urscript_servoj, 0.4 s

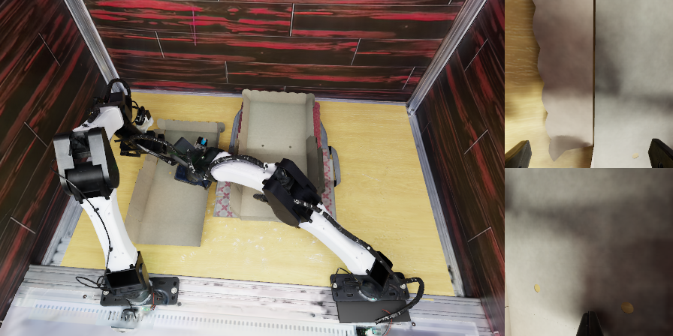R joints 56 150 127 -33 6 65, 360 213 16, 38 40 -83, -8 -88 -47, 0. L joints 9 122 92 -51 12 11, 436 338 46, 17 -19 -97, -7 -98 18, 89. Camera -173 2 889, 54 0 -84, -2 -100 -1
servoj([0.9764, 2.6150, 2.2147, -0.5829, 0.0968, 1.1312]) # right
rq_move(255) # right
servoj([0.1503, 2.1207, 1.6014, -0.8988, 0.2139, 0.1956]) # left
rq_move(0) # left

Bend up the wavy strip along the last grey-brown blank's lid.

servoj([0.9762, 2.6231, 2.2072, -0.5833, 0.0901, 1.1236]) # right
servoj([0.1412, 2.1539, 1.5731, -0.8204, 0.2027, 0.1794]) # left
rq_move(1) # left
